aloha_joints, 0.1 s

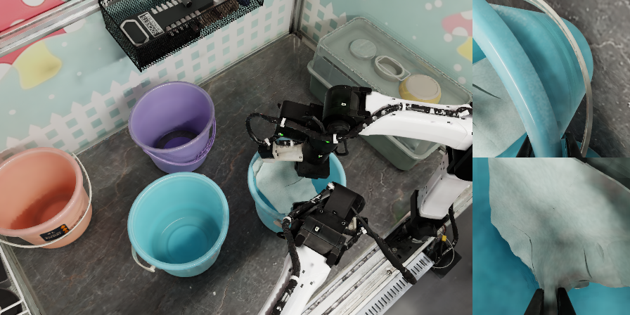R joints 39 95 93 -80 2 -8, 255 -105 186, 13 6 -99, 73 -68 6, 9. L joints -72 87 74 -49 -18 60, 171 -27 170, 45 -33 -83, -68 48 -55, 17. Camera 7 286 962, 41 -32 -86, -62 -79 0
[-1.251, 1.521, 1.297, -0.857, -0.321, 1.046, 0.18, 0.686, 1.662, 1.626, -1.402, 0.033, -0.138, 0.09]

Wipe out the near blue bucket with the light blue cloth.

[-1.251, 1.521, 1.297, -0.857, -0.321, 1.046, 0.03, 0.679, 1.660, 1.482, -1.256, 0.022, -0.160, 0.00]
